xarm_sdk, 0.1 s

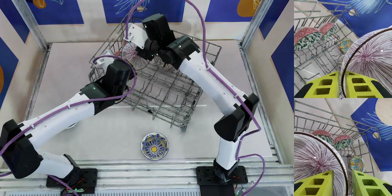R 410 12 359, 73 40 -55, 68 -48 55, 21. L 361 75 294, 92 -12 -37, 16 -74 66, 4. Camera -179 -4 938, 52 0 -86, -2 -100 -1
right.set_servo_cartesian([410.4, 11.6, 359.5, 135.1, -38.6, 86.7])
right.set_gripper_position(190)
left.set_servo_cartesian([361.0, 75.1, 294.5, 119.3, -41.1, 62.1])
left.set_gripper_position(39)

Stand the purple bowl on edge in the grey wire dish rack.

right.set_servo_cartesian([408.7, 11.5, 363.0, 134.6, -39.0, 87.1])
right.set_gripper_position(155)
left.set_servo_cartesian([361.1, 75.0, 294.7, 119.2, -41.1, 62.2])
left.set_gripper_position(0)
